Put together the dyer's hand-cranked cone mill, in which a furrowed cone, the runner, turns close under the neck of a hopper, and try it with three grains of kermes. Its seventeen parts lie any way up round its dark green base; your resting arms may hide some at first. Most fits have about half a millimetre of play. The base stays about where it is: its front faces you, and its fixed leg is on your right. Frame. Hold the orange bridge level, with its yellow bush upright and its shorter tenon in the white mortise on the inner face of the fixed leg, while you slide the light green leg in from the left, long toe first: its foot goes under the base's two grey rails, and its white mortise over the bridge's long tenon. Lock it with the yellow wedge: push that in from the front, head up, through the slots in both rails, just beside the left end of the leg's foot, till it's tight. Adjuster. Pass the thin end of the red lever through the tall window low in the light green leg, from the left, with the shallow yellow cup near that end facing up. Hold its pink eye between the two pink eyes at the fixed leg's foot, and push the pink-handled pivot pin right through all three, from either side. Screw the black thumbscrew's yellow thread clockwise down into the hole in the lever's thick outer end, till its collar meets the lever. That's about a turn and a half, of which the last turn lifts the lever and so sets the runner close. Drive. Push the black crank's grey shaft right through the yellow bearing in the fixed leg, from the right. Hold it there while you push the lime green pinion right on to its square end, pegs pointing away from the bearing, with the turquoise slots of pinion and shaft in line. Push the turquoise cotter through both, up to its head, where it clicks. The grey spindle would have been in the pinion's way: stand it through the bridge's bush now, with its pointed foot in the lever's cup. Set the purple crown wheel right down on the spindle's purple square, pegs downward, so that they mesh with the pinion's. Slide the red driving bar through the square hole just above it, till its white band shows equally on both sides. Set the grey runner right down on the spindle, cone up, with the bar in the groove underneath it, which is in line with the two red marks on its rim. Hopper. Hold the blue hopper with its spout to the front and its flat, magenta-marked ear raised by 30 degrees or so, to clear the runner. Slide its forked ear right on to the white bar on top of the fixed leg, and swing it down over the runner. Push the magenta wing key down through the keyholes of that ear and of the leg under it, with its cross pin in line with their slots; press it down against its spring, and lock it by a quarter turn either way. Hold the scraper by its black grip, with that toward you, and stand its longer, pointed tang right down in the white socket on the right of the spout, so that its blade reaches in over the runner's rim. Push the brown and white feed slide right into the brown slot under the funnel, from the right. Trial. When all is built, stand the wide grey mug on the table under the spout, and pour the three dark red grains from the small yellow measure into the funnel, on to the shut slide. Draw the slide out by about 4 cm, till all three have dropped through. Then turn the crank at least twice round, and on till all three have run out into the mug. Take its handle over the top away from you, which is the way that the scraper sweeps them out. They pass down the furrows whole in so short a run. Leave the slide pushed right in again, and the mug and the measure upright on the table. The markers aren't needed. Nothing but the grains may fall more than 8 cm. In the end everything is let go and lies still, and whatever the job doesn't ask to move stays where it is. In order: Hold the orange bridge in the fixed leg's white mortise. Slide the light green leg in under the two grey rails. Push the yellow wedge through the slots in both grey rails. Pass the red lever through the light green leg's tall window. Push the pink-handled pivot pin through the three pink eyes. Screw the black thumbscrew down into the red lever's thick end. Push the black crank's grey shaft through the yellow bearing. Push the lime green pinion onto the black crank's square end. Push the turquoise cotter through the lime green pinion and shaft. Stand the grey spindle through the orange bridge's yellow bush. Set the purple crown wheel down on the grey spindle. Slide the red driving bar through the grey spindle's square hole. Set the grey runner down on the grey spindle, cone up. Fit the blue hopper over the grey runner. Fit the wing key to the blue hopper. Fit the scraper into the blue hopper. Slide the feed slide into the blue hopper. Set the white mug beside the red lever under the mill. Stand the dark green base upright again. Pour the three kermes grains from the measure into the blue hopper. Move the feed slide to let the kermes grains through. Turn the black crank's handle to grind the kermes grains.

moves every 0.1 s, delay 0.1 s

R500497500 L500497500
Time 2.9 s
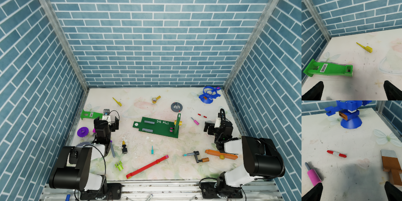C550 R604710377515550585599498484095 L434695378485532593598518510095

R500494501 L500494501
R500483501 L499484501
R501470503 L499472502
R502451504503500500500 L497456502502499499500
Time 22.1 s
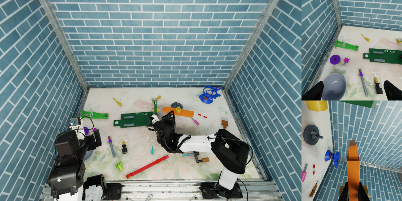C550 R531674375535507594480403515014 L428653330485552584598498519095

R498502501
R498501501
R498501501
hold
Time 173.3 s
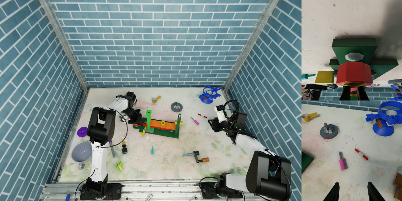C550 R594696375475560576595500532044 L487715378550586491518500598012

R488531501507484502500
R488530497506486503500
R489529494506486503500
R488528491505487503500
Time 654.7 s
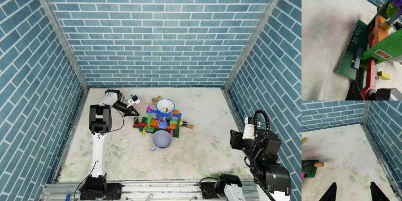C550 R600654332518552584598497480052 L481710391584550482508455411000

hold
L501499502501499500500
L502499504502498500500
L506498511505495501500
L509495518508492501500
L513488528513489502500
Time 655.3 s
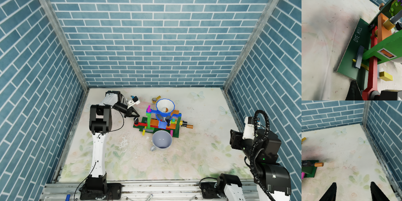C550 R600654332518552584598497480052 L481714390584551482510452413000

L516478538519486503500
L518474547523483504500
L518476552524481504500
L519480559525478504540
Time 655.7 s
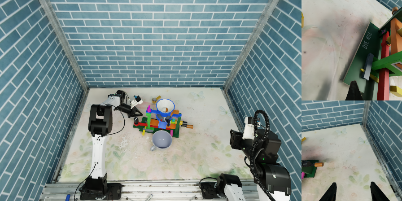C550 R600654332518552584598497480052 L487714395584554496522459412000

L520483563526476505540
L521483568528473505540
L522479572530471504524
L520475571531472503518
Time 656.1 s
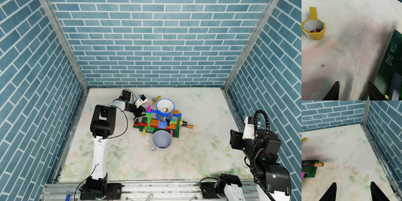C550 R600654332518552584598497480052 L493719403579559514538470413045

L516473569530472501506
L509476557525477500500
L502483544520482499500
L497487532515487499500
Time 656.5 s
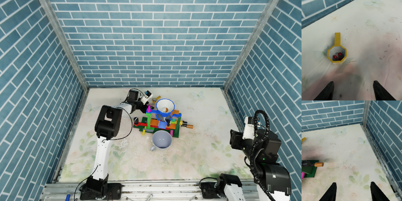C550 R600654332518552584598497480052 L502717418570557544558490420062

L495486525512491499500
L496483520511494499500
L498483517510496499500
L498484516510497499500
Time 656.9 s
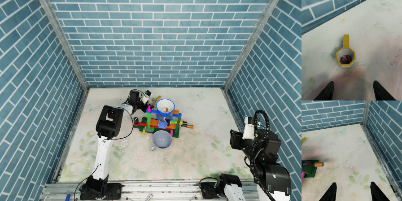C550 R600654332518552584598497480052 L501718421567556550564493423062

L499484515510497499500
L499485514509497499500
L500487511508498499500
L500490508506499499500
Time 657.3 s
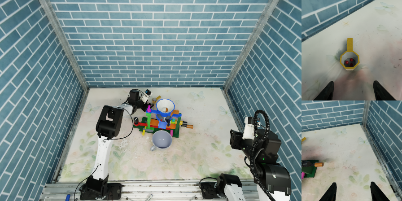C550 R600654332518552584598497480052 L501716424565553554565496424062

L501493505503500499500
L500496502
L500498501
hold
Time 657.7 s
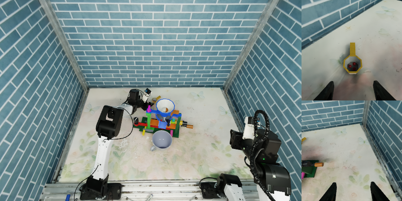C550 R600654332518552584598497480052 L501715425565551556566499425062

L500498501
hold
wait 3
L501501498
L501502498
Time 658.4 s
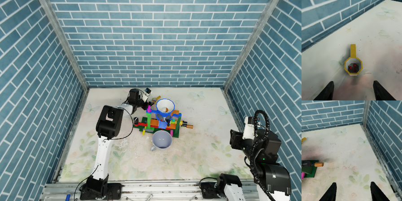C550 R600654332518552584598497480052 L501714426565550557566499425062

L500502498
L500502498
L500502498
L501502498
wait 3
L501502502
L503504503
L508507509
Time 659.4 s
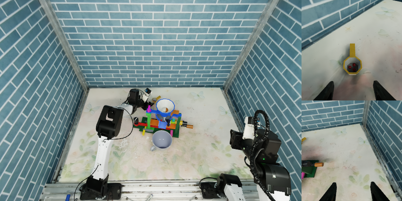C550 R600654332519552584598497480052 L501714425566550556566498425062

L512509513499499499500
L516509516
L518511514
L516509512
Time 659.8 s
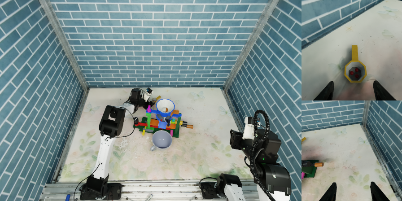C550 R600654332519552584598497480052 L504717429566550556566497425062

L512507510
L507504507
L504501506
L502499504
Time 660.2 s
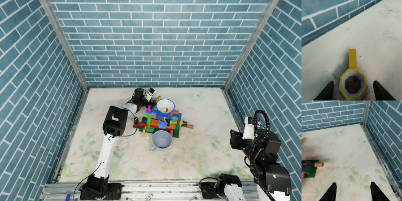C550 R600654332519552584598497480052 L508721432567550554565495424062

L501498504
L501499503
L501499503
L501498503
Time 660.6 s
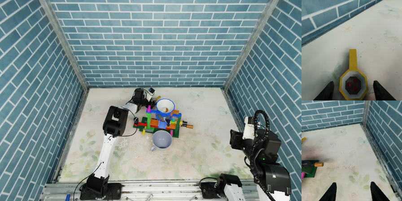C550 R600654332519552584598497480052 L508721432567551554565495424062

L501499503
hold
hold
hold
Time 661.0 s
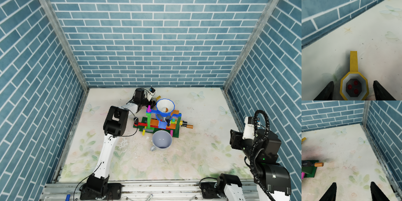C550 R600654332519552584598497480052 L509721433566551556566497425062

hold
L500500500500500499484
L500500500500501499484
L500499500500501499487
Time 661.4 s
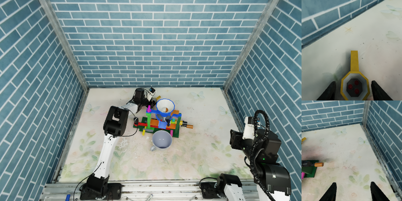C550 R600654332519552584598497480052 L509721433565551556566497425052

hold
L500498500
L500498500
L500498500
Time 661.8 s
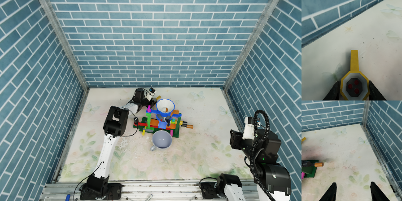C550 R600654332519552584598497480052 L509721433565551556566497425044

L501498500
L501498500
hold
hold
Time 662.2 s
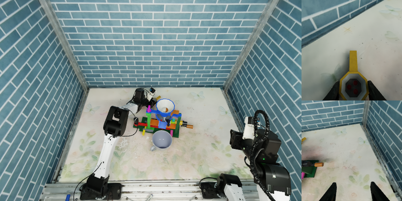C550 R600654332519552584598497480052 L509721432566551555566496425044

hold
hold
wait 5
L500500500500500500481
L500499500500499500481
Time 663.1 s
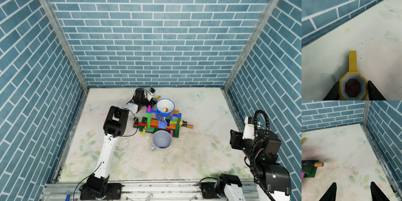C550 R600654332519552584598497480052 L509721432567550555565496424042

L500500500500499500487
L500499500500499500487
L499499501500499500487
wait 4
L499496501
L499493501
L500481500
L500470499500501501490
L502454495501503501490
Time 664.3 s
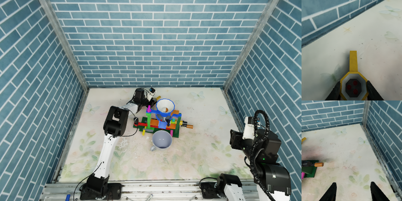C550 R600654332519552584598497480052 L509721432567551555566495425039

L504438491501506501490
L508421487503510500490
L512411483505514500490
L514411477504517500490
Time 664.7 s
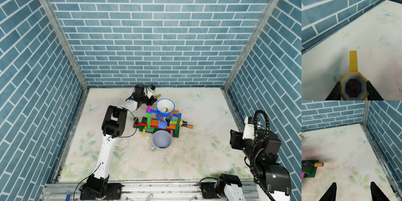C550 R600654332519552584598497480052 L510711431567552552564495423039

L515418471503518500490
L515425466501519501490
L516429463500520501490
L516430461499520501490
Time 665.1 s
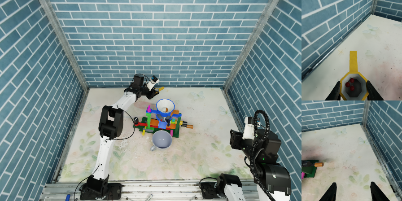C550 R600654332519552584598497480052 L513689428574550546553498415039

L515430459499520501490
L512436455498517501490
L509447453497515502490
L504462448493510503490
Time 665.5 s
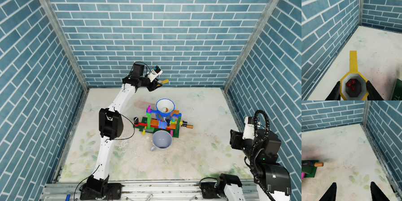C550 R600654332519552584598497480052 L516666422580547538541503409039

L501460445494506502490
L498451441496502501490
L496441440499500500490
L496442443502497503490
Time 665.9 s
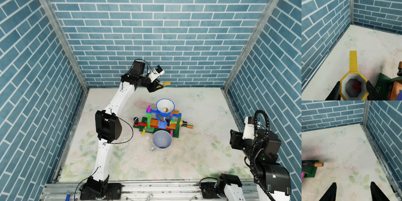C550 R600654332519552584598497480052 L517657410580551531537498407039

L496452446503495506490
L497473448504493512490
L497489449505491517490
L494501455507491522490
